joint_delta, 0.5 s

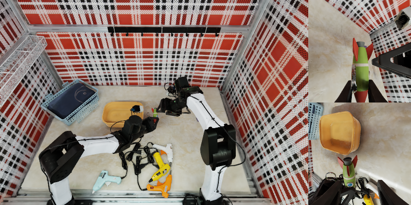R joints 13 110 99 -58 -30 15, 414 -122 174, 19 56 -80, 12 -83 -55, 56. L joints -47 108 60 29 -5 -56, 378 -80 147, 70 -63 -33, -19 -62 76, 22. Camera -116 -71 894, 64 -1 -77, 0 -100 1

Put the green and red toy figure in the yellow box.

R456472468524609509501 L556464565293550582478
